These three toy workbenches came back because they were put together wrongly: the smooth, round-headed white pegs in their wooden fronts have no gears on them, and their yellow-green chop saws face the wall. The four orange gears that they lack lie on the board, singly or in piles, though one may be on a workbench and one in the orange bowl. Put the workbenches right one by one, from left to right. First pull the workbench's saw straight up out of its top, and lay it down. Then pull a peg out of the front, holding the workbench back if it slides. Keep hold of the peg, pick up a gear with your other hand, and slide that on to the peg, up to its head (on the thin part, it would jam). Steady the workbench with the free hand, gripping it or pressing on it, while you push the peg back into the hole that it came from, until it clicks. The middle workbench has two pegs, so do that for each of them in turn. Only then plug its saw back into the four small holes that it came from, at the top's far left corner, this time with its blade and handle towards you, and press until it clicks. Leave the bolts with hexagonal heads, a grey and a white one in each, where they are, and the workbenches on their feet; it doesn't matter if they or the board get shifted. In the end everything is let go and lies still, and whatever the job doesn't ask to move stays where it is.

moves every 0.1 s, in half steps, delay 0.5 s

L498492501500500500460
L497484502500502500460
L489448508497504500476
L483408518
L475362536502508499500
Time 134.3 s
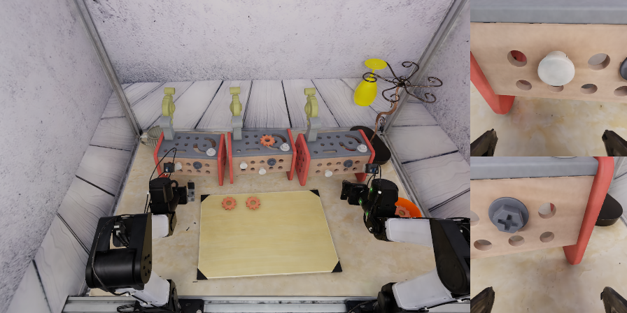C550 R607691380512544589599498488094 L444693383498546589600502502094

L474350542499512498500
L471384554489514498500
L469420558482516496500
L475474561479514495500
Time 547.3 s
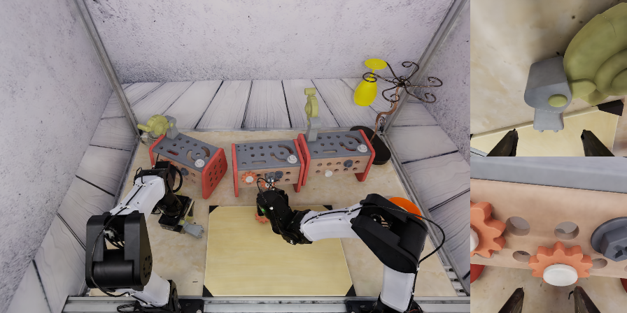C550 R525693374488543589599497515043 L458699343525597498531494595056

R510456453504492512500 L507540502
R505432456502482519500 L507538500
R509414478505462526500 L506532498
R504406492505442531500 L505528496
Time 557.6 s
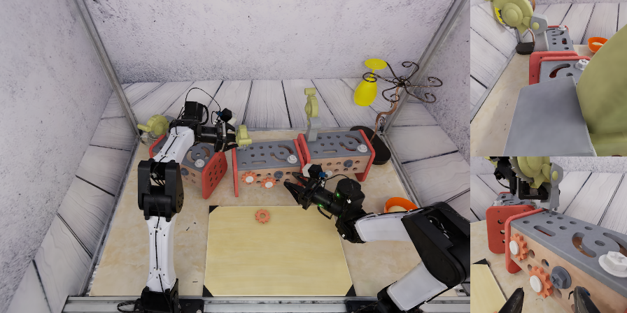C550 R541672371425510565566501575043 L505661407596527509509503400034

hold
hold
hold
L500498500
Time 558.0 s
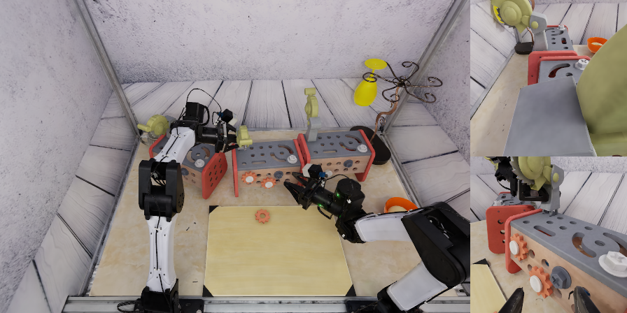C550 R541672371425510565566501575043 L506662407596527509509502400034

hold
L500498500
L502500499
L500502497
L500506497
L500508497
L500504497
L500504497
L500506497
L500506500
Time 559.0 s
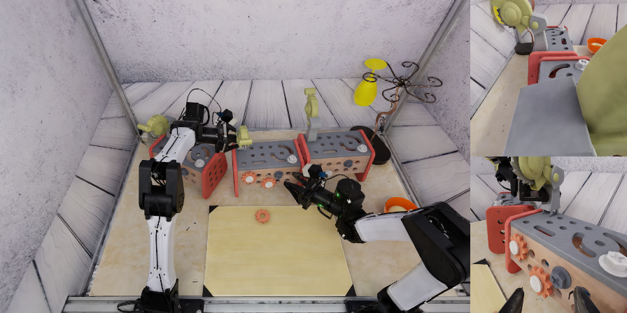C550 R541672371425510565566501575043 L506663407596527509509502400034

L500504500
hold
hold
hold
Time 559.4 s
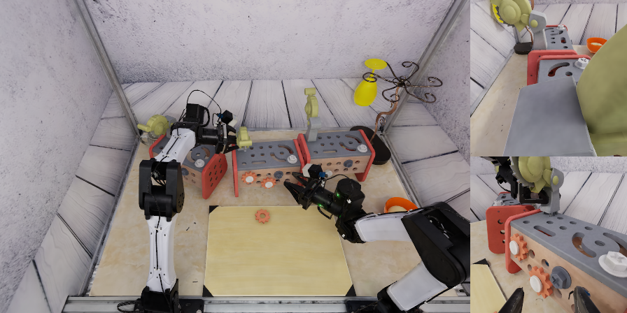C550 R541672371425510565566501575043 L506664407596526508508501400034

hold
hold
hold
hold
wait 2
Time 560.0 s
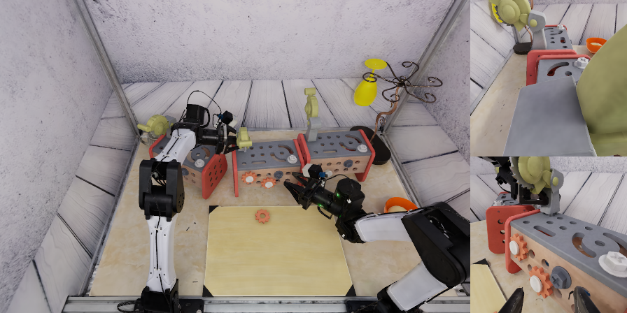C550 R541672371425510565566501575043 L506664407596526508508501400034

L500500500
L498502501
L498516501496498505490
L496532501493496508490
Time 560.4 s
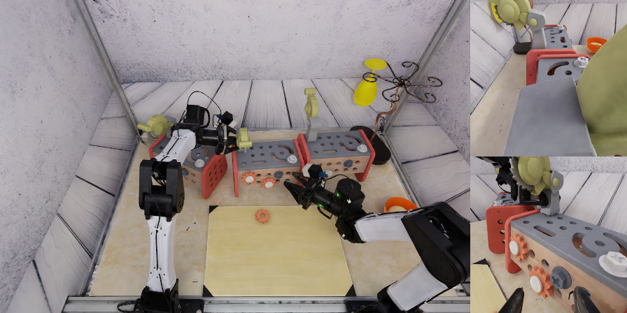C550 R541672371425510565566501575043 L506665407596526508508501400034

L491568502484492515490
L487604502472488523490
L480642497461484531490
L474682492450480540490
L465720483440476550490
L458758474427474559490
L450788463418472568490
L440820450410470577490
L435832443405470580490
L434844437400470584490
L436830440405470580490
L438816444408470578490
L448774457420474567490
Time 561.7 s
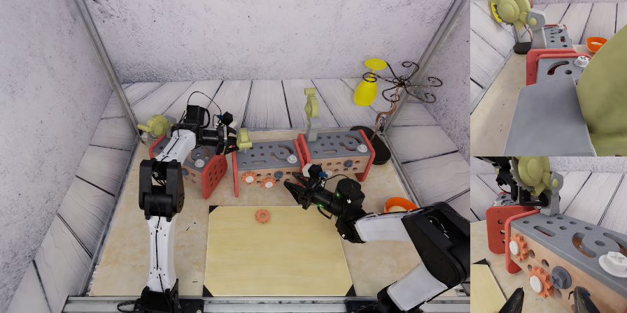C550 R541672371425510565566501575043 L506665407596526508508502400034

L457746472430476557490
L468694484443480545490
L479644495459484533490
L486596501473488520490
L493554500484494512490
L496532501490496507490
L498510501498498501490
L498506501498500501490
L498502501498500501490
L498500501
L500498500500500500490
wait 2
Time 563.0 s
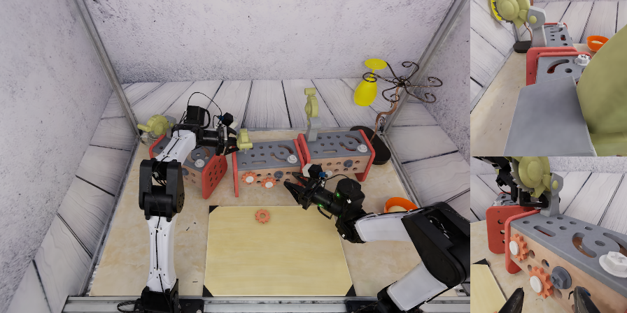C550 R541672371425510565566501575043 L506665407596526508508502400034

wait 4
R496502498497504500508 L500500500500500500517
R493504498494508499508 L498498501500500500517
R484514492483520500505 L500500500500500500516
R473528487470532500500
R466552485458550497500
R474572492451566491500
R484586502456580488500 L497498500
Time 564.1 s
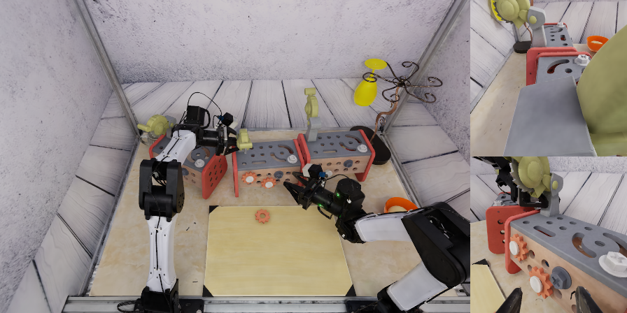C550 R542671371426509567567500574051 L506665407596526508508502400049

R493592508464588482500 L496498501
R502594503476590478500 L486492498
R511592494485588474500 L476486498
R526572501495572476500 L463476497
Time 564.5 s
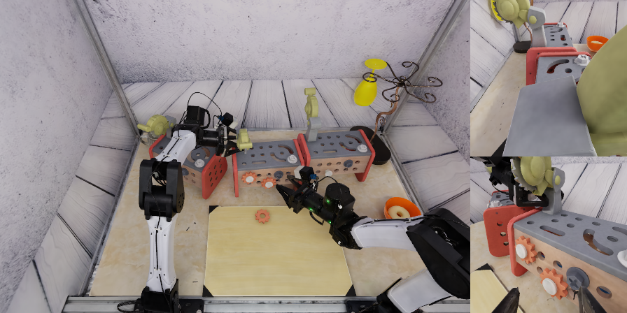C550 R533673367435519574576509564051 L506666406596526508508502400050

R532550513500558480500 L449470495
R534538532502540486500 L441470481496496505500
R528532544502528489500 L444478462490492510500
R519532538498516491500 L455484426482482523500
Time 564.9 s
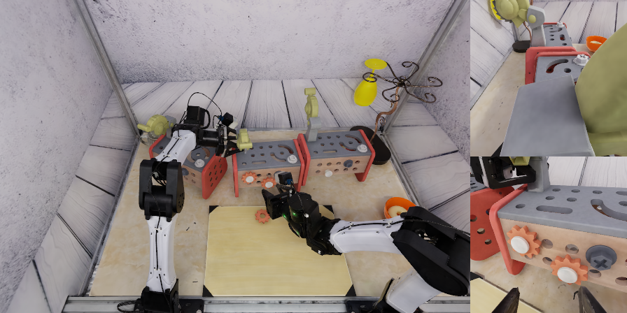C550 R525680366461531587592510538051 L506665406596527508508501400050

R515530534498512491500 L461470400485472536500
R509526518497506492500 L460454393489454546500
R506526508497504492500 L458448407493438550500
R505526504497504492500 L460466433493418545500
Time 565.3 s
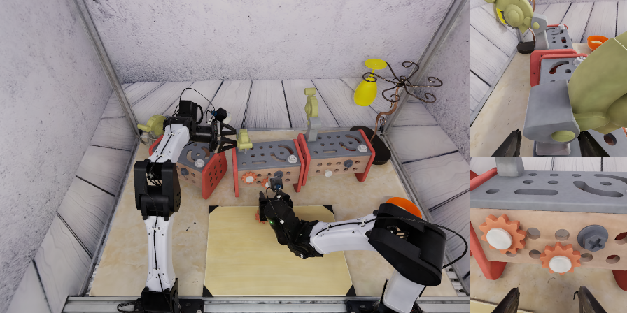C550 R525685368485532594599504514051 L499661405595529510510501401050

R506528501497502492500 L465486456496404538500
R506528501497502492500 L460500473499390523500
R506528501497502492500 L448496481509382508500
R506524501497502492500 L438486491518384494500
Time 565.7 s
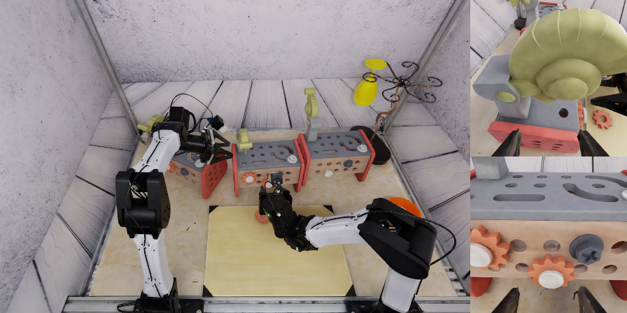C550 R527686372489531594599504511051 L494658389587546518523494403050

R504514499498502494500 L433474497527390483500
R503504500 L438468511527412480500
L449470518523432481500
L462470526519456486500
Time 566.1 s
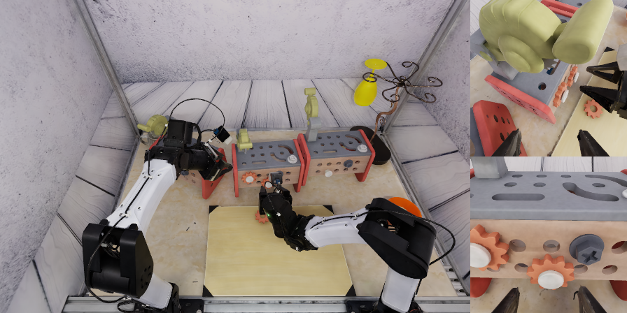C550 R527687373489532594599503511051 L492656374563563546559499419050

L475476523516472491500
L485480516514484495500
L490480513512490496500
L493482510512492496500
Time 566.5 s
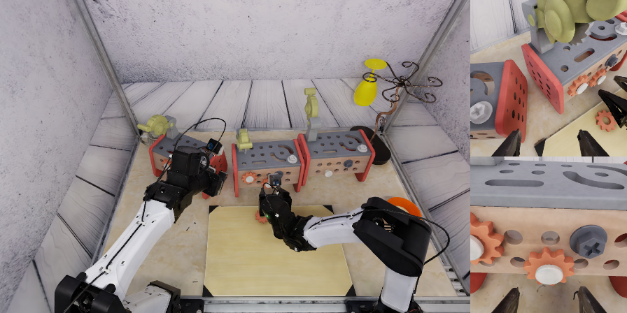C550 R527689373490533594600501510051 L486657368538558572588501452050

L494482509510494497500
L495484506509494498500
L498488504506496498500
L500494503
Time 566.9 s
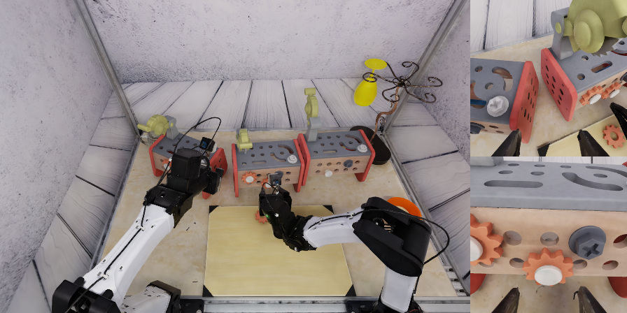C550 R527689373491533594600500509051 L482656370530555578593500464050

hold
hold
L502504499
L500504497
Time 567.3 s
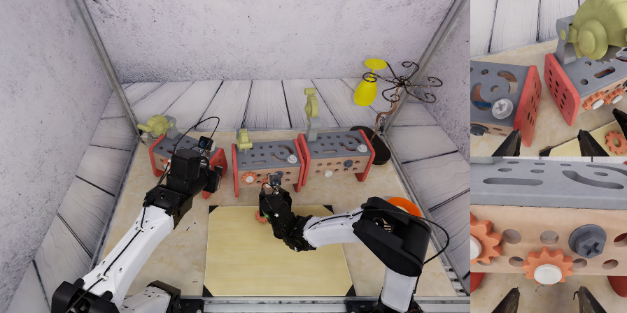C550 R527689373491533594600500509051 L482654371529551581594500467050

L500504497
L499504498
hold
hold
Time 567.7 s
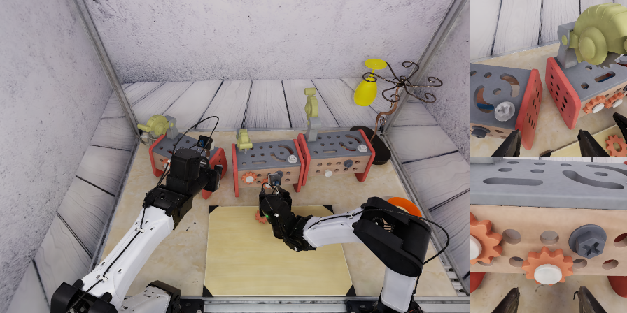C550 R527689373491533594600500509051 L482653372528550582594500467050

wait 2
R500500503
hold
R500500510
R500502517
R499502523
R498504524
R494502519
R494500515
R493498510
R493496508
R494496505
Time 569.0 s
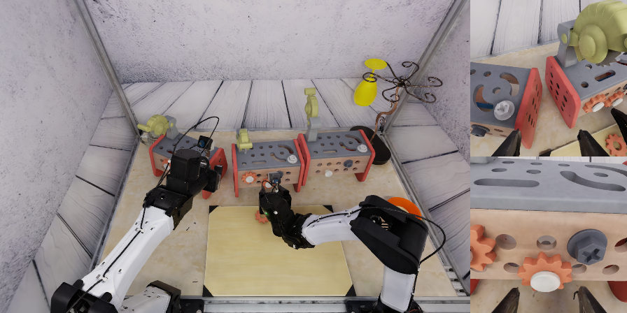C550 R528690375493533594600499508051 L482654371528551581594500467050

R494498505
R494498502
R495498504
R496496501
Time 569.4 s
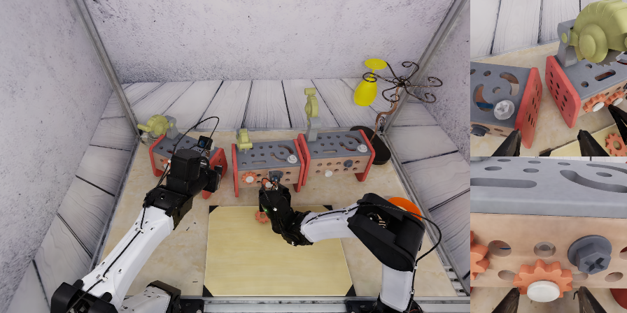C550 R528690377493534594600498508051 L482654371528551581594500467050

hold
hold
hold
hold
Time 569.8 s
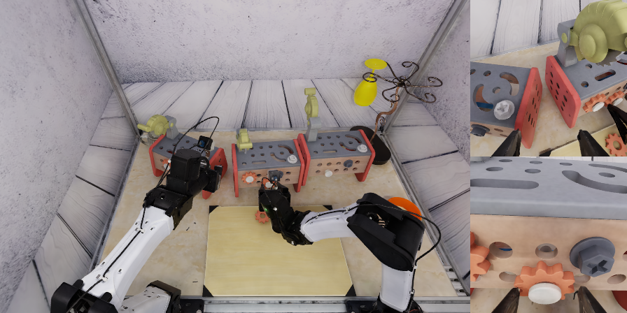C550 R527690377492534594600499509051 L482654371528551581594500467050

R500500500500502500460
R500500500500502500460
R500500500500502500476
R500500500500502500485
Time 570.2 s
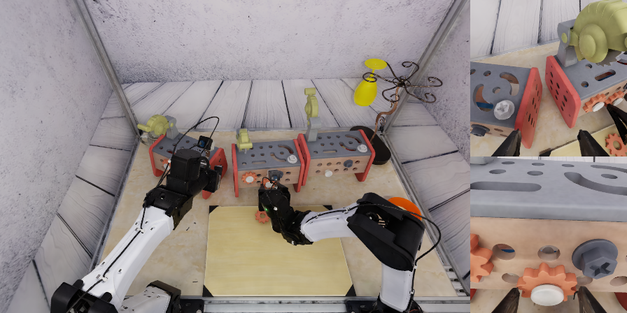C550 R527690378491533594600500510051 L482654371528551581594500467050

R500500500500502500485
R500500500500502500485
hold
hold
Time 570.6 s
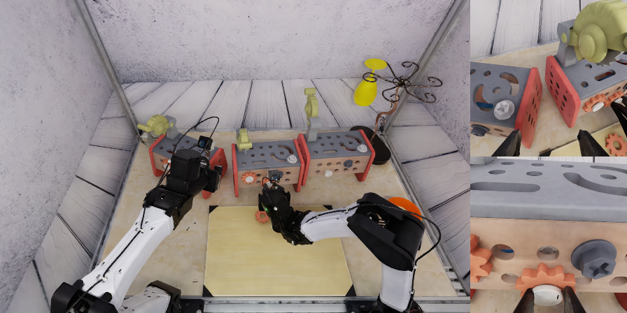C550 R527690378491533594600500509025 L482654371528551581594500467050

hold
hold
hold
hold
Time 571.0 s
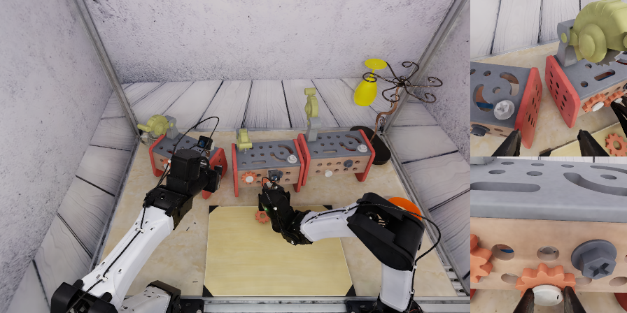C550 R527690378491533594600500509025 L482654371528551581594500467050

R500500507
R501500514
R495498531501502502490
R493498548501504502490
R492498563500504500490
R492498570500504500490
R494498572499504498490
R491498572499504498490
R494498572
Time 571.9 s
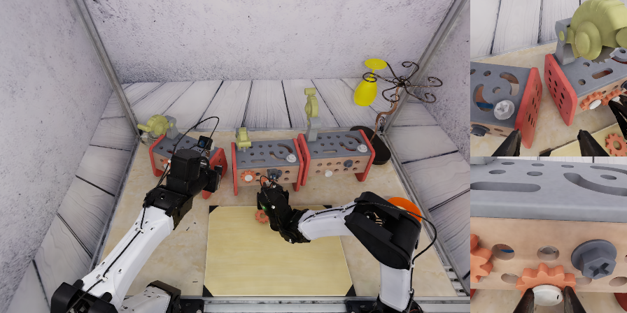C550 R526690380493533594600500508025 L482654371528551581594500467050

R494498572499500498490
R498498571
R499498573
R502498573
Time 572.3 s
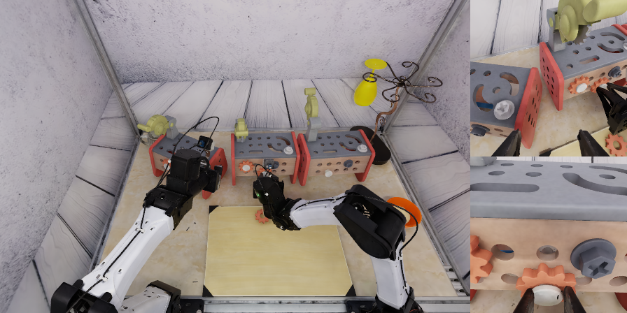C550 R524690392498532595600501502025 L482654371528551581594500467050

R503498575499496496490
R500498574
R500498574
R502498573
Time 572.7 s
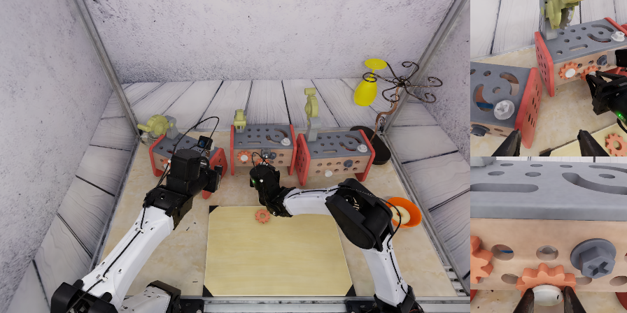C550 R523690403500533595600502500025 L482654371528551581594500467050

R503498575
R503498575499494498490
R503498575
R508498568
